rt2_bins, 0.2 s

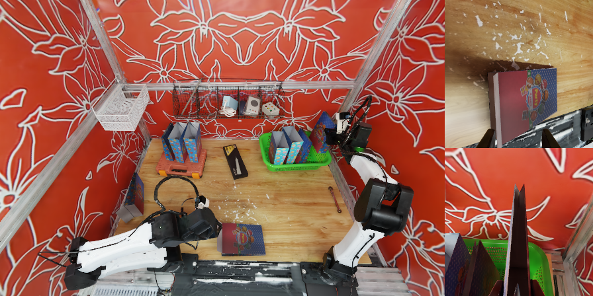R 549 -380 265, 94 12 -32, 13 -99 -1, 24. L 102 134 149, 39 -46 -80, 2 -86 51, 38. Camera -151 72 881, 67 6 -74, 7 -100 -2

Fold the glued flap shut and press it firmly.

0 129 130 124 128 128 129 201 125 131 125 128 132 129 152
